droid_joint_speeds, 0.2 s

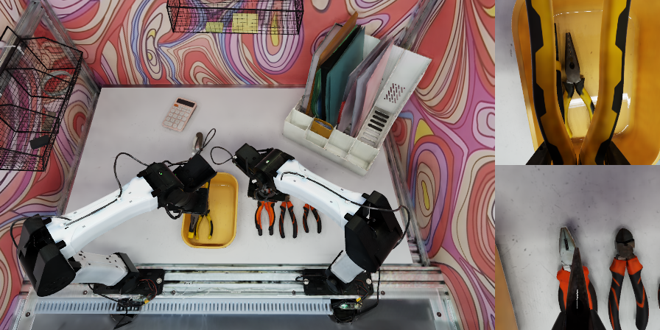R joints 47 93 73 -64 9 54, 233 -99 106, 18 -5 -98, -15 -99 2, 17. L joints -49 80 65 -63 -4 -42, 191 104 126, 18 -11 -98, -10 -99 9, 39. Camera -110 -45 933, 47 0 -88, 0 -100 0

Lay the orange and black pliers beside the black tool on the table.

[-0.81, -0.75, -0.78, 0.23, -0.09, -1.06, 1.00, -0.40, 0.52, 0.20, 0.22, -0.04, -0.32, 1.00]
